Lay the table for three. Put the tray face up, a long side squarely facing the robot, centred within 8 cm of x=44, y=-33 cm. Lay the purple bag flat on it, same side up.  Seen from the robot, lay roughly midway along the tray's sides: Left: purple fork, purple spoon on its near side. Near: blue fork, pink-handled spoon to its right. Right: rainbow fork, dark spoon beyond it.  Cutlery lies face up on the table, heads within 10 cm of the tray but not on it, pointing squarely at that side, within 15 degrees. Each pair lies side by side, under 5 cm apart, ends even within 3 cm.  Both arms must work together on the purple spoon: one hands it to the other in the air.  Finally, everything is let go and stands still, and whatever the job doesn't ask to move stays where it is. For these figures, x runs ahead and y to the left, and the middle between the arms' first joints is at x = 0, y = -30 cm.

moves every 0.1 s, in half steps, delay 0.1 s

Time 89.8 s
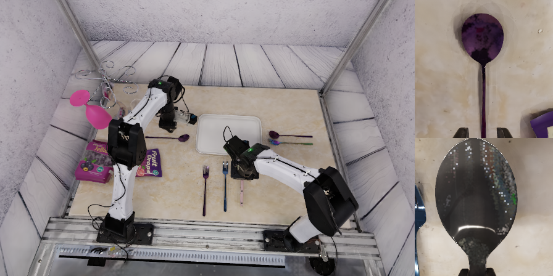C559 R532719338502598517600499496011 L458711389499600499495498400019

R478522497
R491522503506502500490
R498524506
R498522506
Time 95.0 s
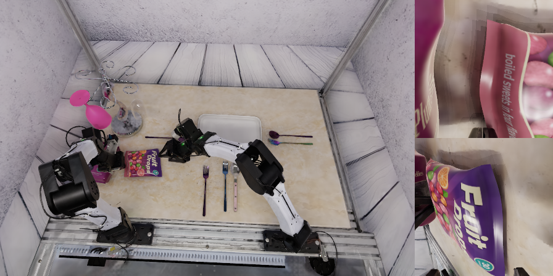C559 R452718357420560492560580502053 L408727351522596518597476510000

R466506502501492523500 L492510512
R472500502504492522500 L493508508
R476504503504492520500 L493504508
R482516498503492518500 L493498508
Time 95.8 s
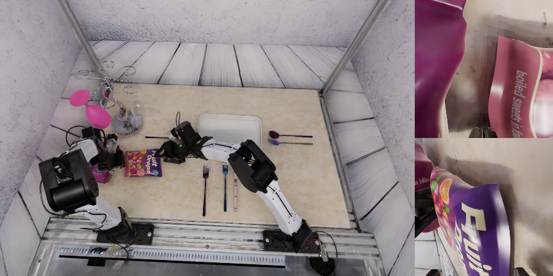C559 R447722359415551492551586503053 L407728353521596519597476511000

R493522489501492511500
R495518490499492508500 L501502496
R495514490499492508500
R495514488500492506500
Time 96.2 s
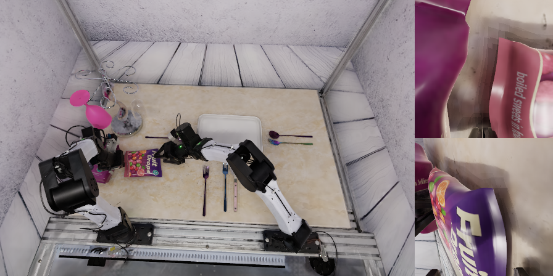C559 R446723359414550492550587503053 L407728353521596519597477511000

R497514491500492506500
R497514489500492506500
R499514491501494504500
R500510494
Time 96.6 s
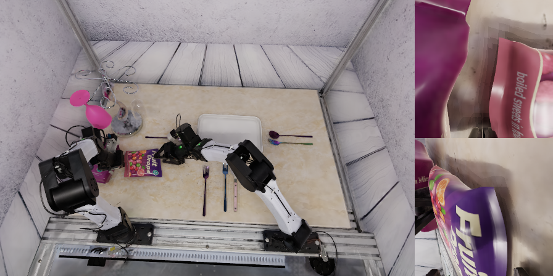C559 R446724358413548490548588503053 L407728353521596519597477511000

R499504496
R501504498
R501506498
R501506498
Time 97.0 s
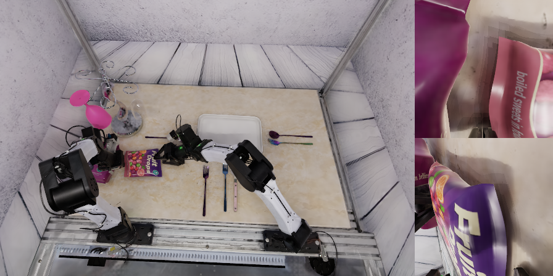C559 R446724358412547490546588504053 L407728353521596519597476511000

R492516498 L511500499
R482528496 L519500500
R470528497 L519502500
R460528494 L515502498
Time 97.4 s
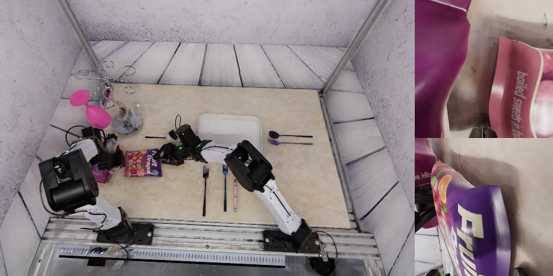C559 R444724358411545489544589507053 L407728353521596519596476512000

R459528483494504492500 L511502497
R463528471493506489500 L507500498
R462528486491506489500 L507500498
R459528504491506489500 L506500500
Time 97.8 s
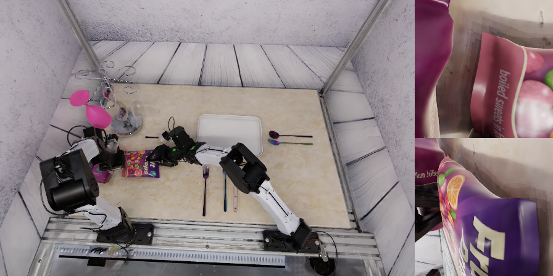C559 R437724356411543489542590509053 L408728353521596518596476513000

R455528515491506489500 L508498501
R462528513491506489500 L508496501
R476530509492508487500 L506494502
R485530495492508487500 L504494501
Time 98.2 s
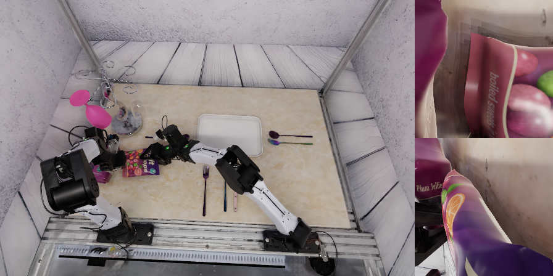C559 R430724358410542488541591509053 L408729353520596518597477512000

R490530486492508487500 L504496501
R490530480492506487500 L503498499
R490530478492506487500 L503498499
R491524481492506487500
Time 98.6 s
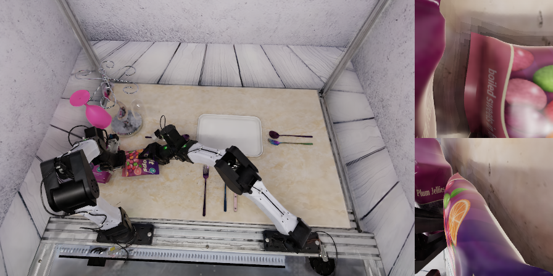C559 R429724358410543489542590509053 L408729353520596518597477512000

R497518482491506489500
R498512485491504489500
R499512483491504489500
R499512483491504489500
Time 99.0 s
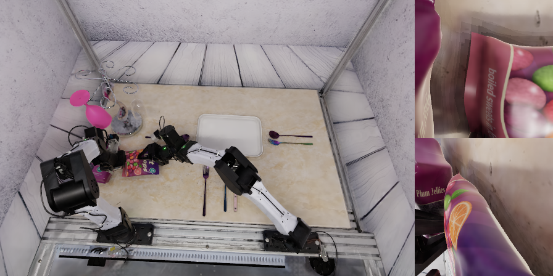C559 R428724358410543489542590508053 L409728353521596519596477512000

R499512483491504489500
R501512484491504489500
R499512483491504489500
R499512483491504489500
R499510483493502489500
R501512484493502489500
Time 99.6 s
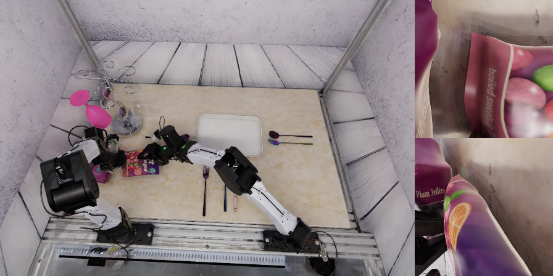C559 R428724358410543490542590507053 L409728353521596518596476512000

R501510484493502489500
R505508483493502489487
R509506484493502489487
R511500485494502492460 L496474501
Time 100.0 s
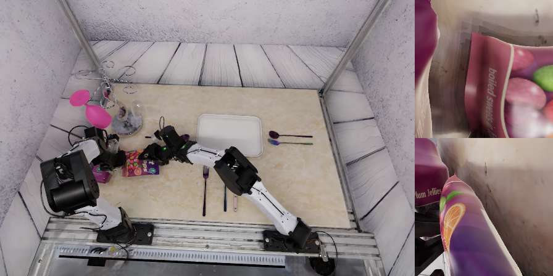C559 R428725358411544490544590507045 L409728353521596518596476512000

R514494490494502494460 L491448501
R515486492495504490469 L484426497501504503500
R518498495492506485476 L475416492503508505500
R520500498492506485476 L463428471499514510500
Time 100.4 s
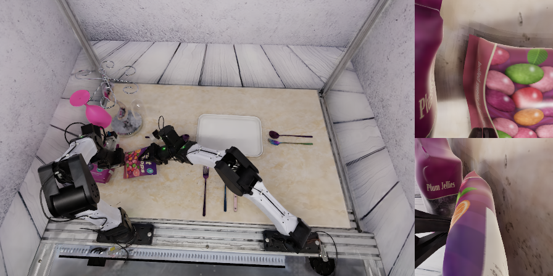C559 R428722356410542489541591509025 L408721353522596519596476511000

R518500497492504487476 L454442454495520515500
R518478497492504487490 L449454442493526521500
R517456499491504489490 L444460438494530525500
R516438501493504489490 L441464441495532528500
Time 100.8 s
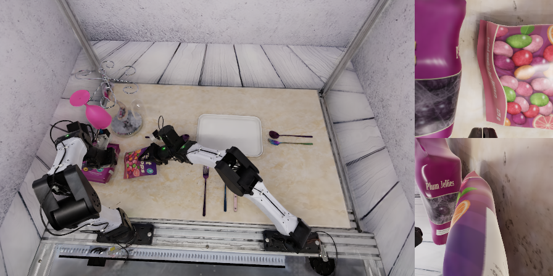C559 R428721356411544489543590507025 L404711347520596519598479503000

R513426504496504492490 L443470448495530528500
R508418507499504496490 L448474458496528526500
R505420510 L460484473495520522500
R502412513505504504490 L463484478498518520500
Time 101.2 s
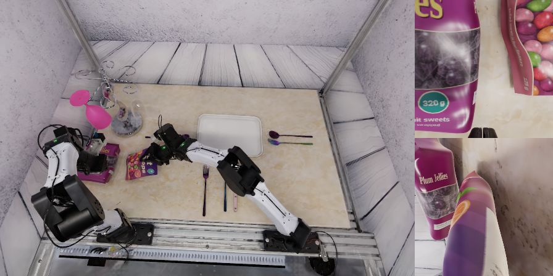C559 R430720354414549487549587503025 L398707340514598517599487491000

R500406515506504506490 L462486480498514518500
R497402516508504509490 L462484482498512518500
R495398517510504509490 L464486482499510516500
R495394517511504512490 L467488485497510516500
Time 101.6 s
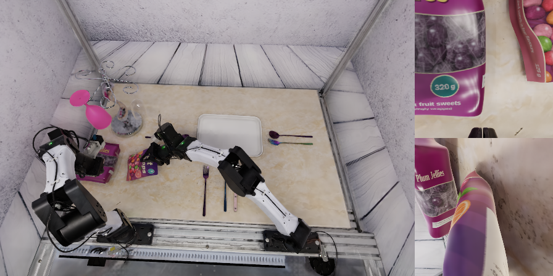C559 R431720354415551486552585501024 L396705337511598517598492484000

R494390519510502514490 L465488485499508516500
R492386518512502514490 L467486485499508516500
R491384520512502516490 L468488488497508516500
R491386522514502517490 L471492491496506513500
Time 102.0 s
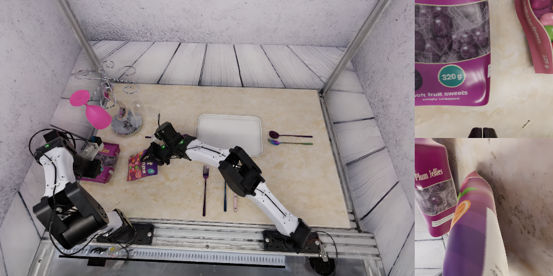C559 R431719353417553485554584499024 L394704335509598517598495480000

R491386522513502519490 L475494494496502511500
R489388522515502519490 L476494497497500510500
R489388522515502519490 L475494498497500510500
R489388522515502519490 L477494499497500510500
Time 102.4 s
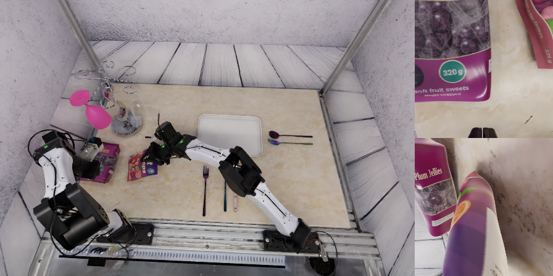C559 R432719353417554485555584499024 L394704334508598517597495478000

R489388522515502519490 L477494501499500510500
R489392522515502519490 L479496500499498510500
R492412518514502517490 L485500500498498506500
R496448513509502511490 L491500501
